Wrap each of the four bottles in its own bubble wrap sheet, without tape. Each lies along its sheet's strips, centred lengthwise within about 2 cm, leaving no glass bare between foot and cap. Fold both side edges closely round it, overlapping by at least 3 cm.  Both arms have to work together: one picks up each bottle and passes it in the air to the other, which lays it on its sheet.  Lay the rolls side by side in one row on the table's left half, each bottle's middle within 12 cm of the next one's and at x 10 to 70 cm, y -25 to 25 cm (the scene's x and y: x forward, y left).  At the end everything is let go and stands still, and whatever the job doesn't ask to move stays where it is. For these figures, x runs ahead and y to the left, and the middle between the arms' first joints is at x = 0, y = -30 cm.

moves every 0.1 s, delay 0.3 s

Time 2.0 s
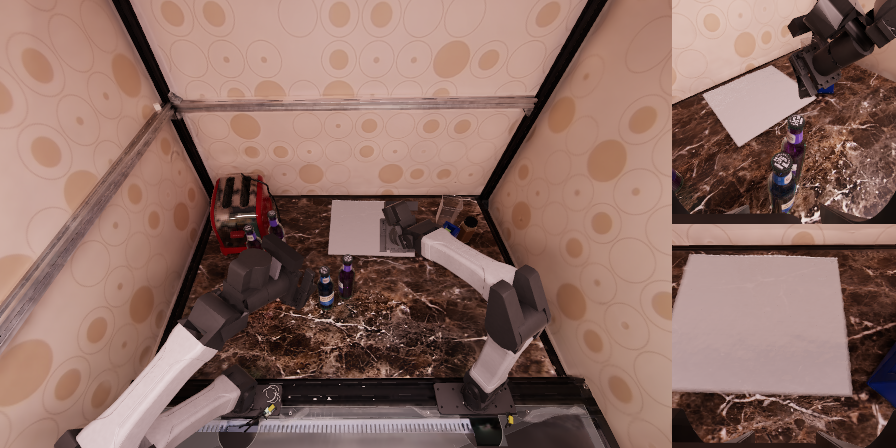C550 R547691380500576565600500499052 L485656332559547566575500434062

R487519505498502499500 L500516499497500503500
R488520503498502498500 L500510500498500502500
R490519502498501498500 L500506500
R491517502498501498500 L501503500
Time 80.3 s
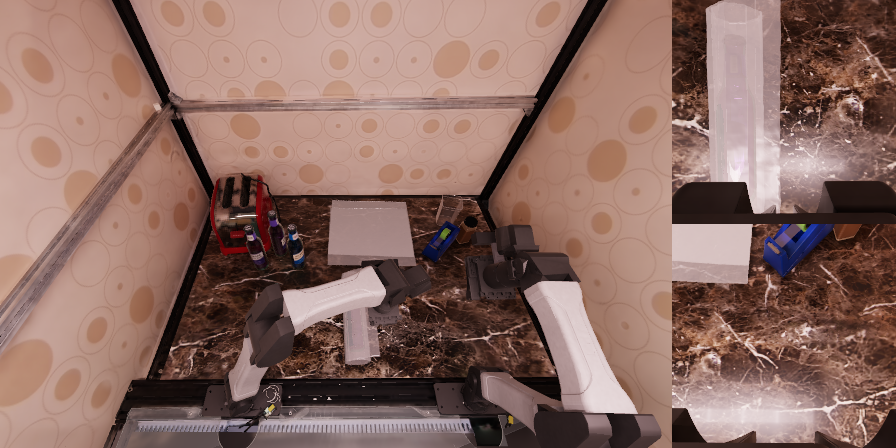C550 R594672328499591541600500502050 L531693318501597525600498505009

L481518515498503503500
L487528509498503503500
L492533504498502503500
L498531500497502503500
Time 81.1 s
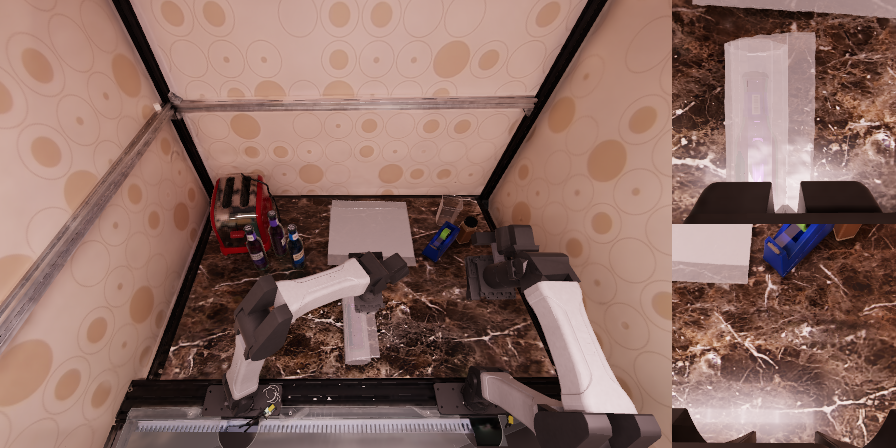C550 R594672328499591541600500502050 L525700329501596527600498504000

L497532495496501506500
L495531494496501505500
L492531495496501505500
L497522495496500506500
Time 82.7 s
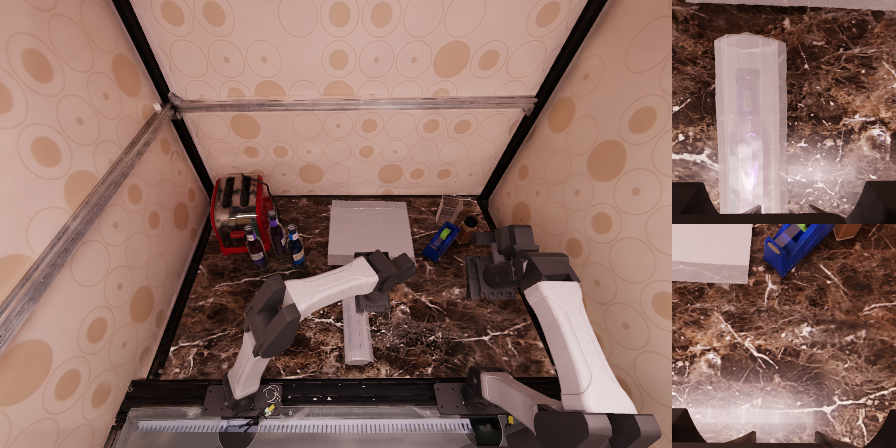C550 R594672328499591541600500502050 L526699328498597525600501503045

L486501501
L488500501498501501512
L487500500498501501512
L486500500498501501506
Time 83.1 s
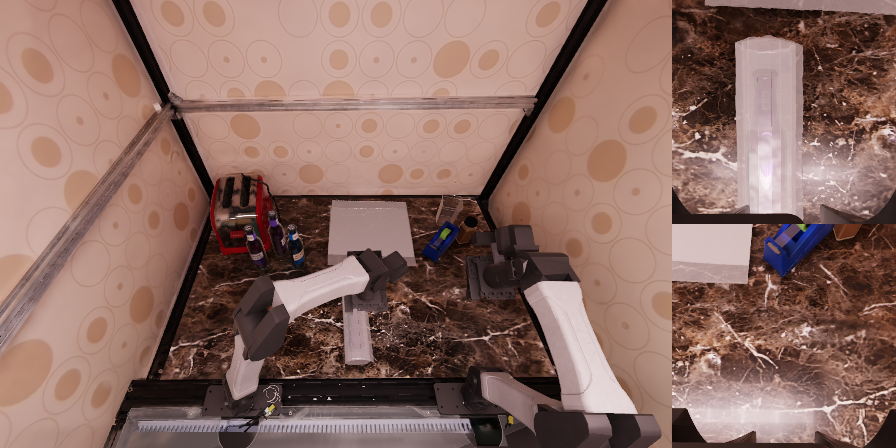C550 R594672328499591541600500502050 L522698328498597526600501504061

L485500500
L489500500
L492501500
L493502500
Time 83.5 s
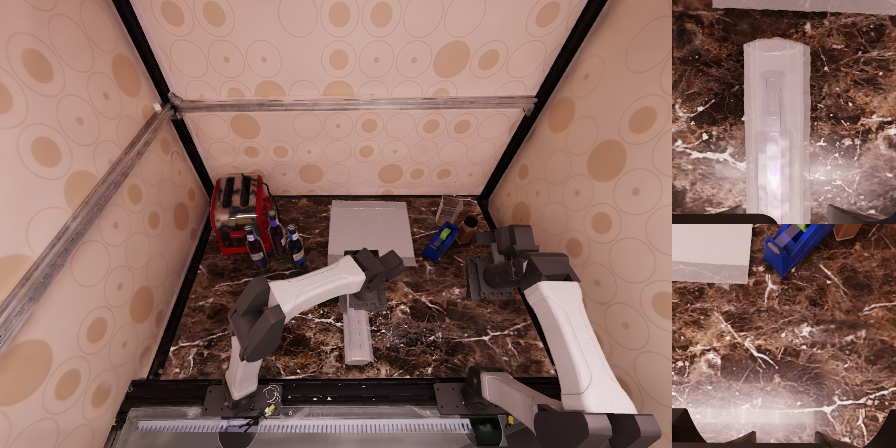C550 R594672328499591541600500502050 L519697328498597526600502503074

L493502500
L493502500
L495501500
L498501499
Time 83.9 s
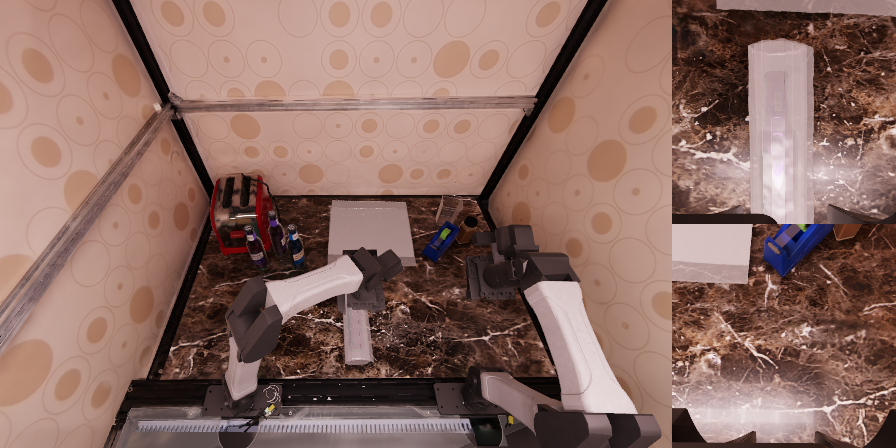C550 R594672328499591541600500502050 L518697328498597526600502503074

hold
hold
hold
hold
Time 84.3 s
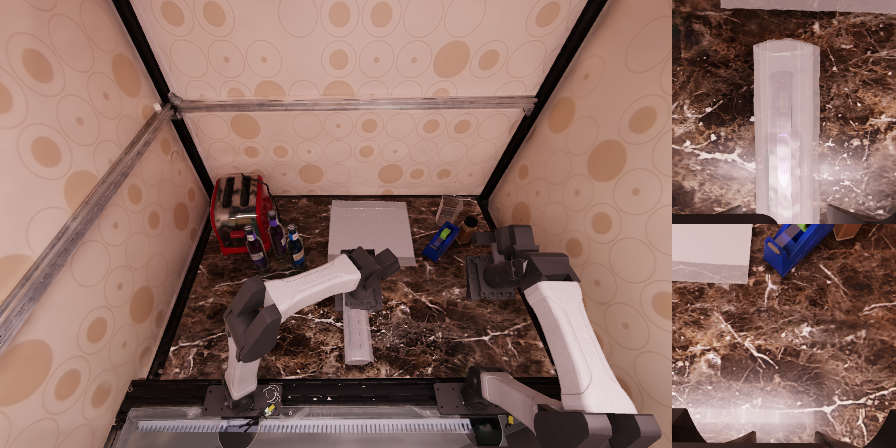C550 R594672328499591541600500502050 L517697328497597524600502503074

hold
L499508501
L498515501
L496522500
L496524499
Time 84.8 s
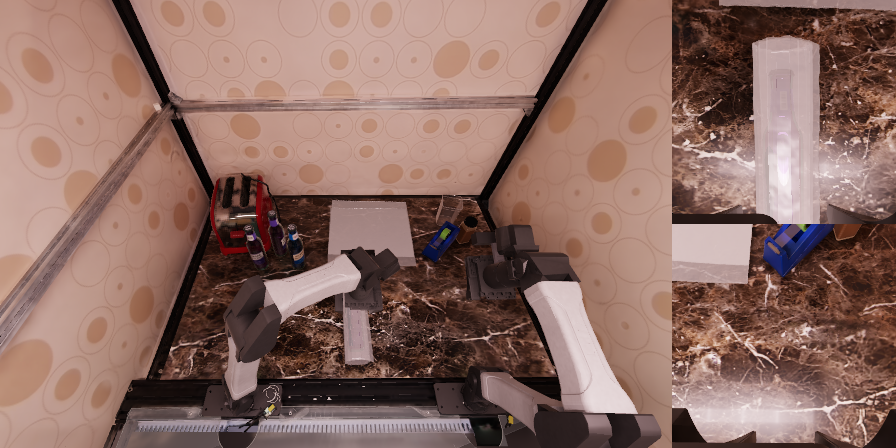C550 R594672328499591541600500502050 L517697328498597524600502502074

L498523499
L499523499
L499517499
L498517498
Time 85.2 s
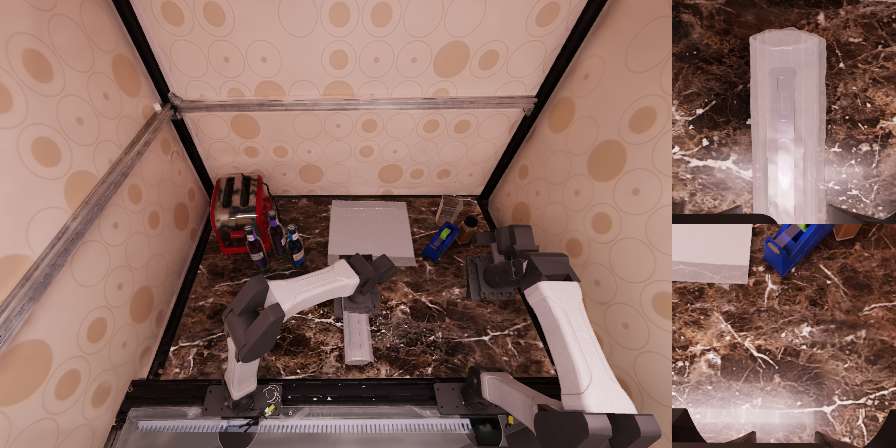C550 R594672328499591541600500502050 L516704328498597525600501503074

L499518499
L498519499
L498518499
L498518499499500503500
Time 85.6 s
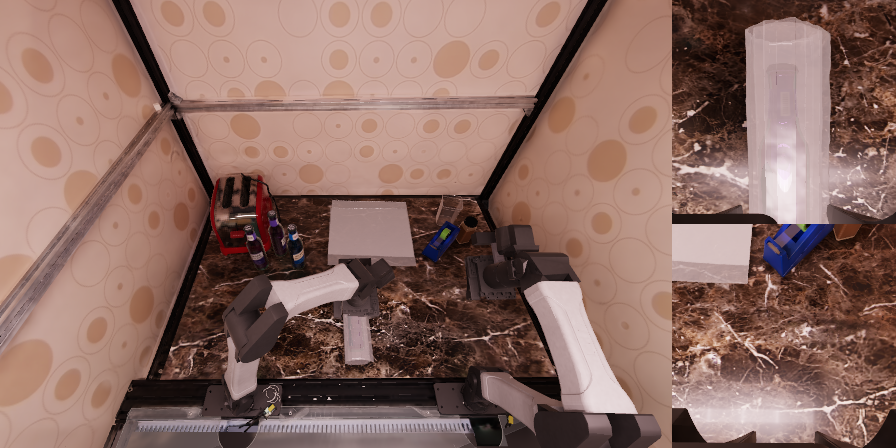C550 R594672328499591541600500502050 L516708328499597525600500503074

L498518499499500503500
L497519498498500503500
L497520498498500504500
L497521498498500504500
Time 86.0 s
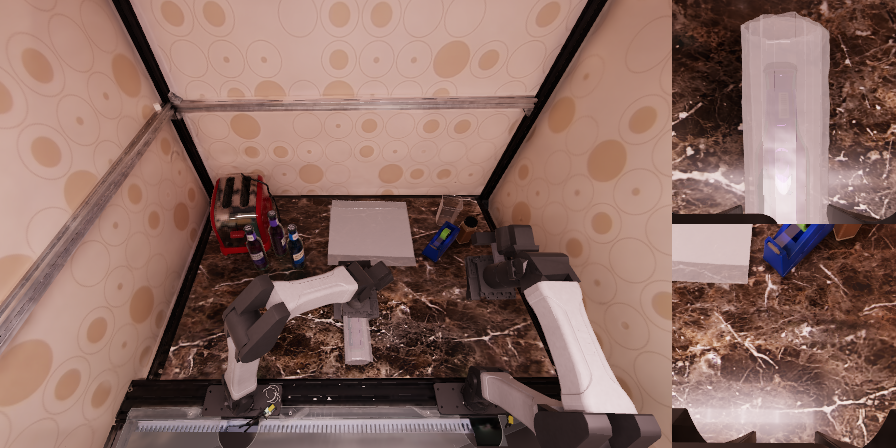C550 R594672328499591541600500502050 L517711328501597526600499503074

L497519498498500504500
L497517498497500505500
L497516498497500505500
L497515498498500504500
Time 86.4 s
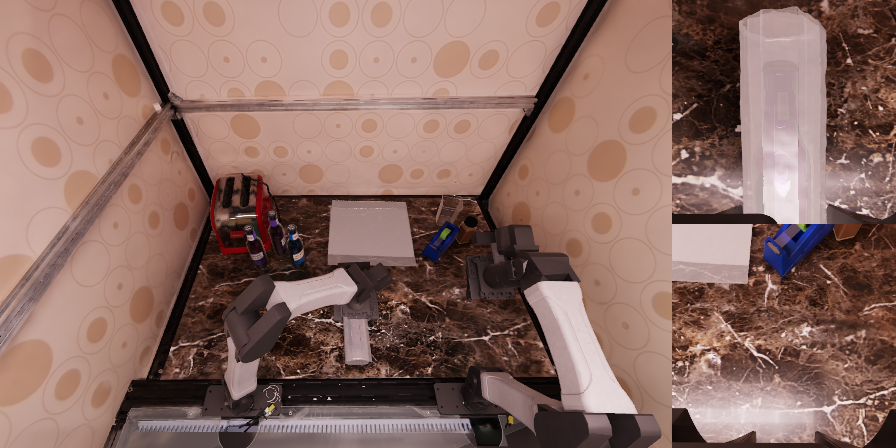C550 R594672328499591541600500502050 L517713328501596527600498503074

L498514499498500504500
L497513498498500504500
L498511499498500503500
L499506500
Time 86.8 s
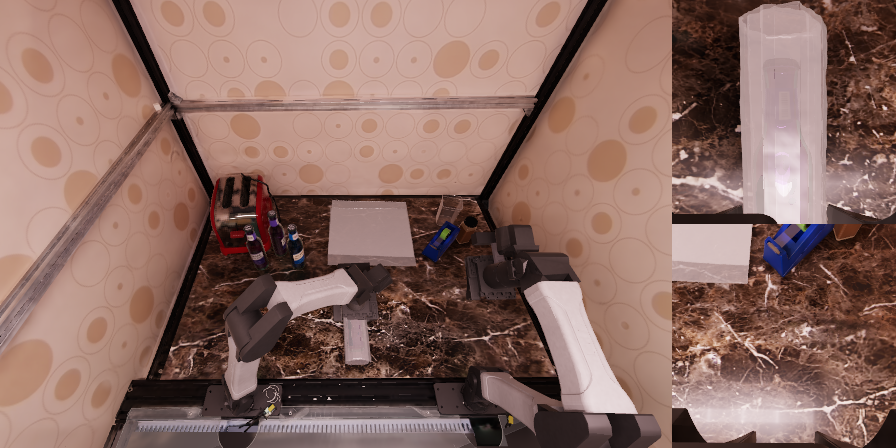C550 R594672328499591541600500502050 L517714328501597526600499503074

L500502500
hold
hold
hold
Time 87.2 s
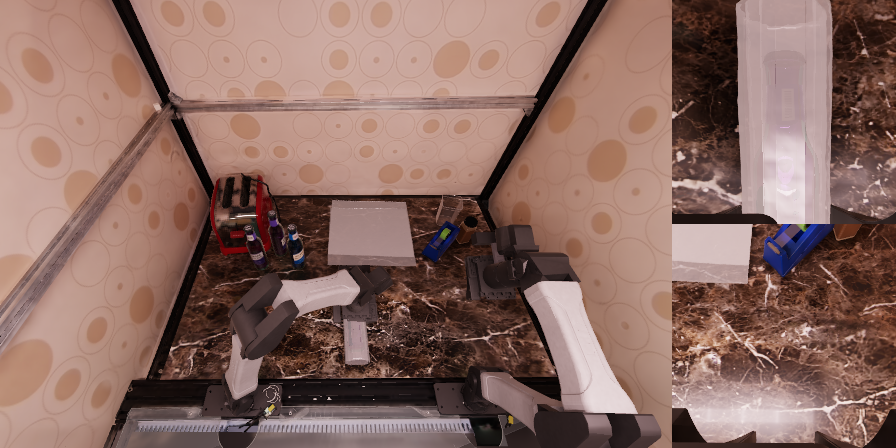C550 R594672328499591541600500502050 L516716328498597524600501503074

L500500500500500500463
L500500501500500500463
L500500500500500501478
L498502500500500502483
L498502500500500501483
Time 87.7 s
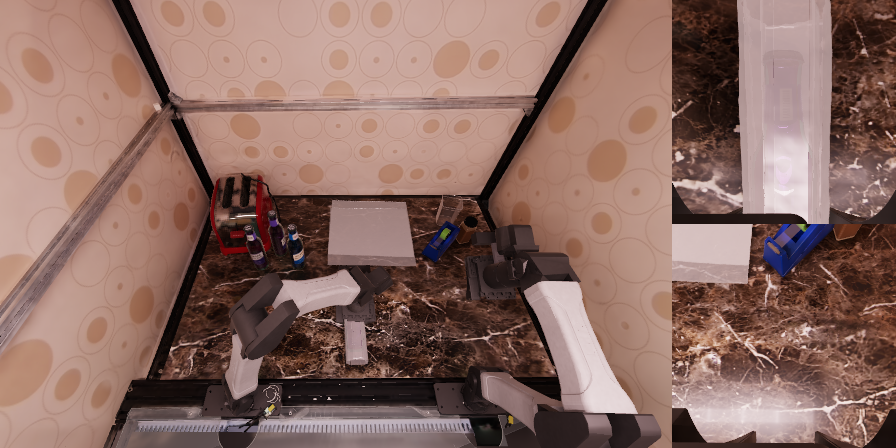C550 R594672328499591541600500502050 L516716328499597524600501502057

L498502500500500501483
L498502500
L498502500
L498502500
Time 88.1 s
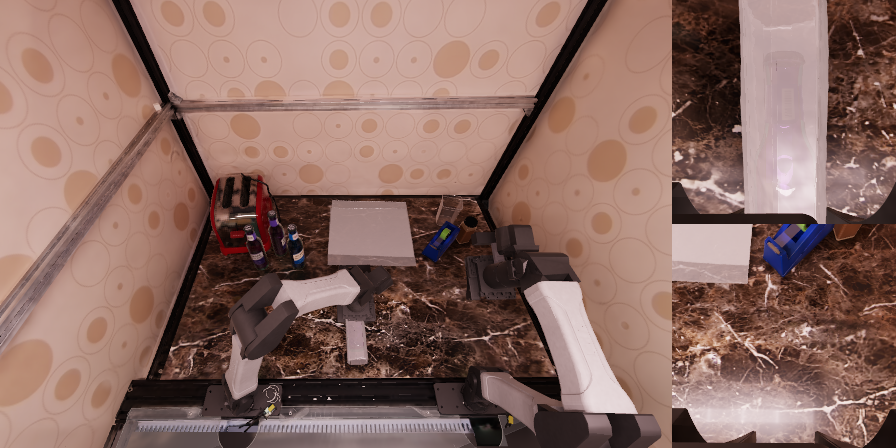C550 R594672328499591541600500502050 L516716328499597524600501502055

L498502500
L498502500
L498502500
L498502500
L497497500
L497492500
L496487500
L497482501
L501482503
L506482505502500496490
L509482505503500495490
L510482505503500494490
L510482506503500494490
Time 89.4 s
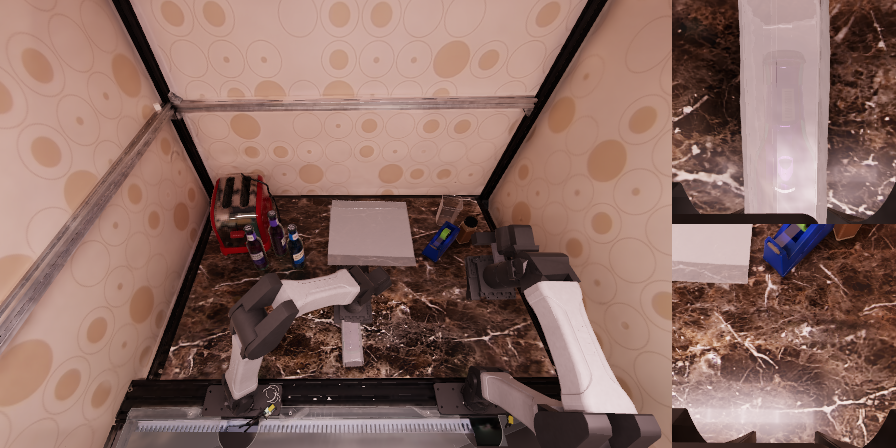C550 R594672328499591541600500502050 L513716326493597522600506502054

L510482505503500494490
L510483505503500494490
L510483505503500494490
L509484505503500494490
L509485504502499495490
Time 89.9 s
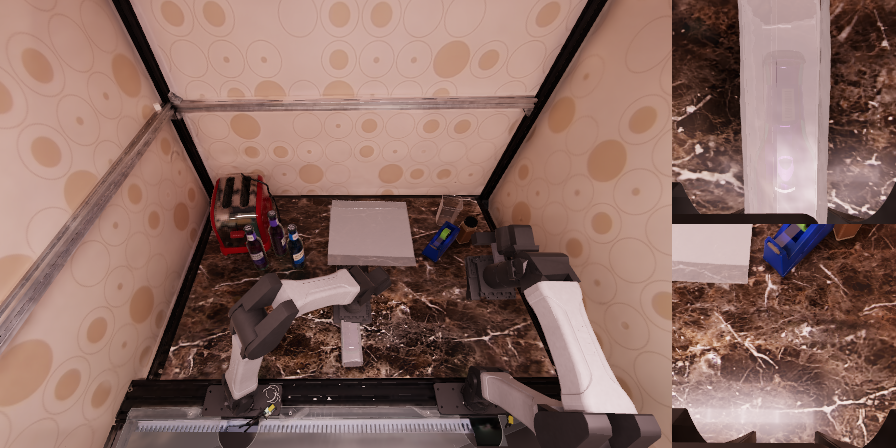C550 R594672328499591541600500502050 L513716326493597522600507502054

L507488503502499496490
L505491502501499497490
L502495500
hold
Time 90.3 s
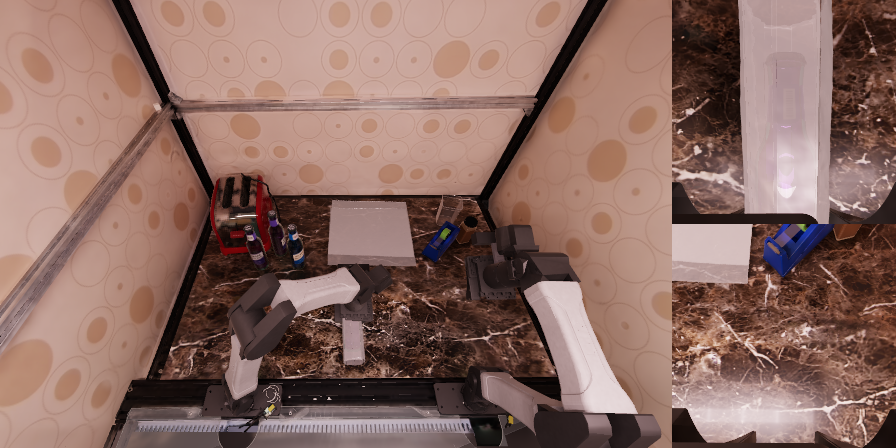C550 R594672328499591541600500502050 L514714327495597524600505502054

hold
hold
hold
hold
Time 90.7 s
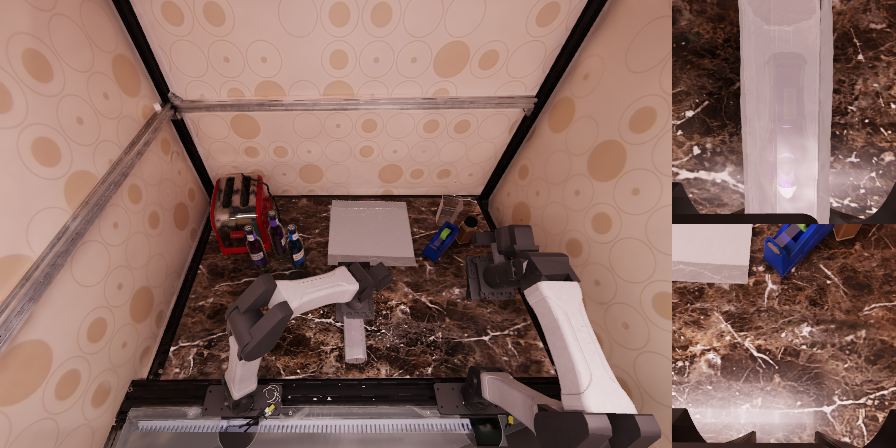C550 R594672328499591541600500502050 L515712328497597524600503502054

hold
hold
hold
hold
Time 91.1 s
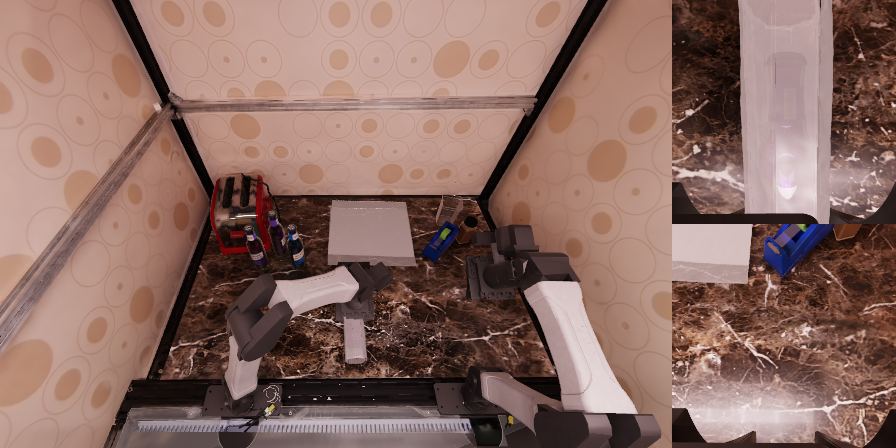C550 R594672328499591541600500502050 L515712328497597524600503503054

L485501500
L470501500
L461502499
L452507496499503503490
L452511493498504503490
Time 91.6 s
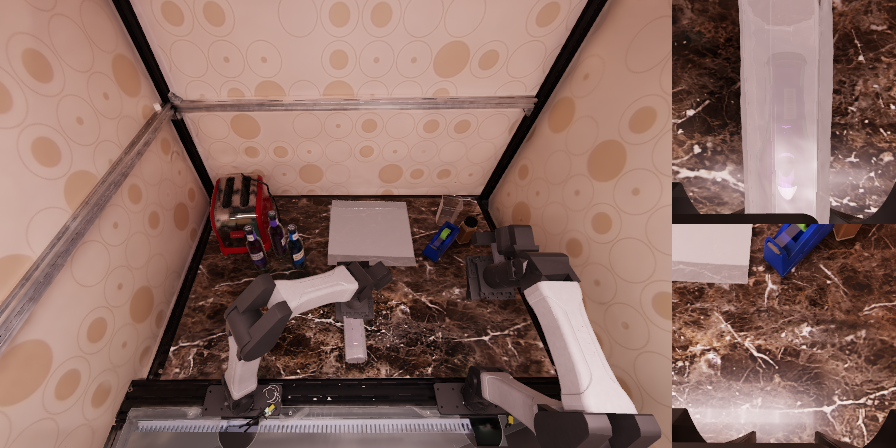C550 R594672328499591541600500502050 L514711328498597524600501504054

L454512491498505504490
L454511491497505504490
L454511492498505503490
L456512492497505503490
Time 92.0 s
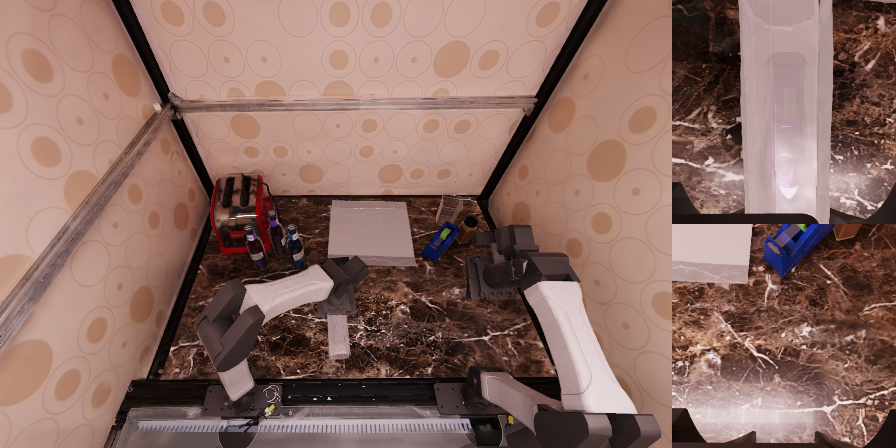C550 R594672328499591541600500502050 L501709329499597526600499507054

L454512491497506504490
L454513491497506504490
L456513490496506504490
L456514491496506504490
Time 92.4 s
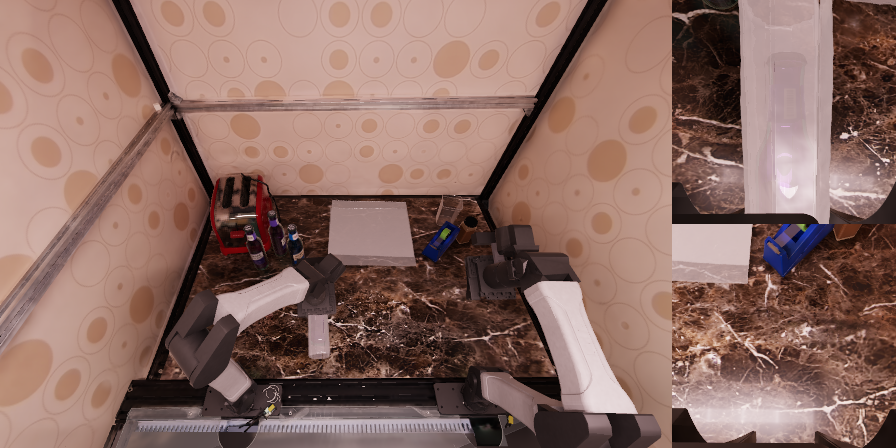C550 R594672328499591541600500502050 L488708330499596527600499507054

L455514490496507503490
L458514489496507503490
L457514489496507503490
L457514489496507503490
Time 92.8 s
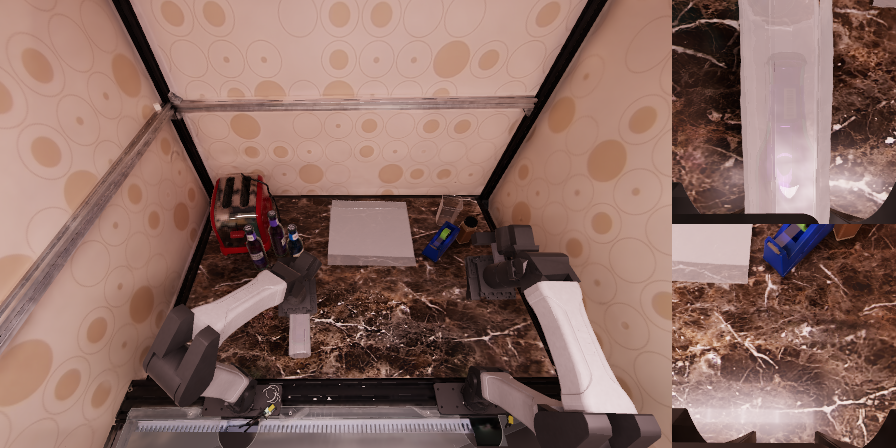C550 R594672328499591541600500502050 L474708330499596527600499507054

L459515488495507503490
L459515488495508503490
L459515488495508502490
L462515488495508502490
